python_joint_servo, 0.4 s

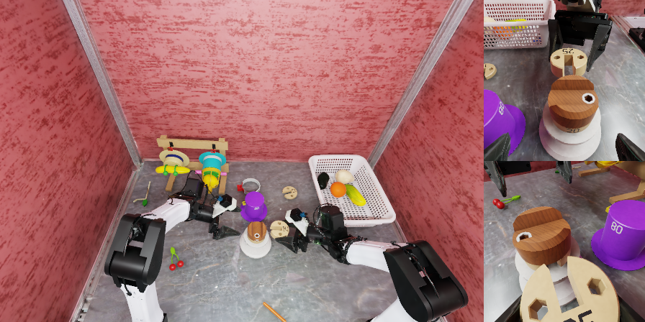R joints 17 95 36 24 -48 -24, 320 -79 101, 32 86 -40, 93 -36 -3, 66. L joints -10 107 66 -26 68 64, 337 82 136, -3 -93 -36, -100 2 1, 85. Camera -97 72 888, 69 0 -72, 1 -100 2
right.servo_j([0.293, 1.650, 0.622, 0.422, -0.830, -0.425])
right.gripper.move(0.066)
left.servo_j([-0.182, 1.862, 1.148, -0.454, 1.182, 1.124])
left.gripper.move(0.085)

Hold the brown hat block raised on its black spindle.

right.servo_j([0.291, 1.639, 0.607, 0.441, -0.837, -0.424])
right.gripper.move(0.053)
left.servo_j([-0.218, 2.023, 1.367, -0.818, 1.283, 1.455])
